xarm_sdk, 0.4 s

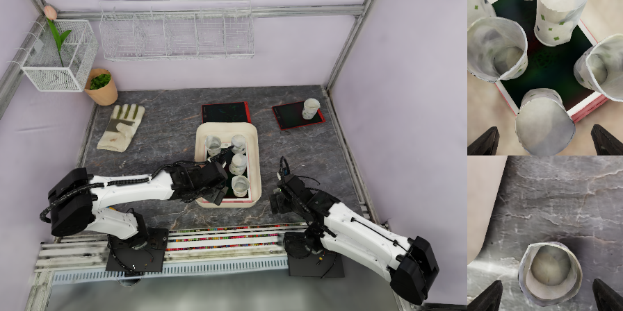R 152 -204 52, 46 15 -87, 29 -96 -1, 91. L 172 55 98, 42 -24 -87, -51 -86 -1, 85. Camera -171 -7 916, 50 -1 -87, 2 -100 2
right.set_servo_cartesian([152.0, -203.6, 51.7, -179.3, -29.1, 16.8])
right.set_gripper_position(843)
left.set_servo_cartesian([171.7, 55.1, 98.1, -179.6, -29.2, -31.0])
left.set_gripper_position(787)

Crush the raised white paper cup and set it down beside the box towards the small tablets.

right.set_servo_cartesian([144.4, -210.0, 70.6, -180.7, -28.7, 16.9])
right.set_gripper_position(848)
left.set_servo_cartesian([175.5, 53.1, 89.5, -179.4, -28.9, -31.0])
left.set_gripper_position(779)
